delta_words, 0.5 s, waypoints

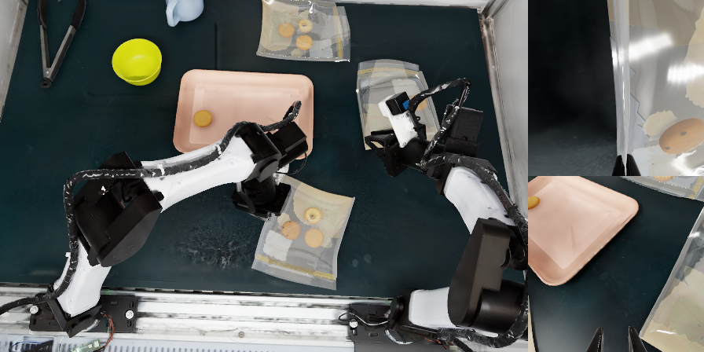R 226 828 368, -59 60 54, 76 19 62, 16. L 10 891 224, 14 95 -28, 91 -24 -33, 2. Camera 918, 0 94 33, 100 0 0

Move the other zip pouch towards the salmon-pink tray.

R right 1 down 1 tipaway 0 close 1 L up 47 away 4 tipaway 1 tipleft 2 close 2
